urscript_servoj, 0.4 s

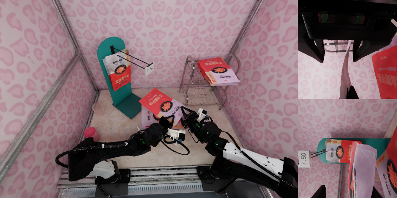R joints 47 48 24 29 20 88, 265 -106 290, 89 46 6, 6 1 -100, 50. L joints -67 75 41 32 -26 89, 232 -49 278, 75 -65 -6, -5 3 -100, 4. Camera -145 95 870, 66 -2 -75, -3 -100 0
servoj([0.8221, 0.8457, 0.4159, 0.5049, 0.3454, 1.5277]) # right
rq_move(119) # right
servoj([-1.1674, 1.3108, 0.7120, 0.5546, -0.4452, 1.5550]) # left
rq_move(243) # left

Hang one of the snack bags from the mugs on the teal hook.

servoj([0.8798, 0.7199, 0.3691, 0.4178, 0.4031, 1.5432]) # right
rq_move(118) # right
servoj([-1.1750, 1.2532, 0.7022, 0.5451, -0.4517, 1.5024]) # left
rq_move(253) # left
